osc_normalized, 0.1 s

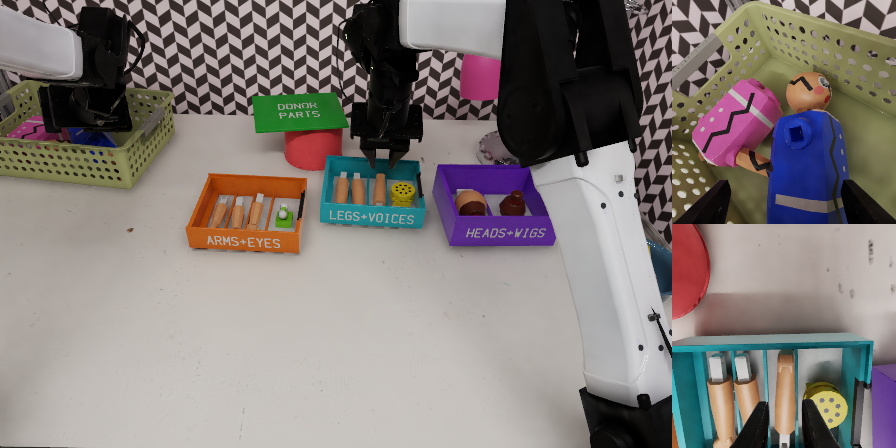R 477 -133 70, 25 -4 -97, -10 -99 2, 24. L 569 361 80, 56 55 -62, 52 -81 -26, 73. Camera -157 -24 480, 76 -5 -65, -4 -100 3

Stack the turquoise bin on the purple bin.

[-0.027, 0.079, 0.039, -0.003, -0.025, -0.003, 0.50, -0.001, 0.000, 0.056, 0.000, 0.000, 0.000, -0.55]
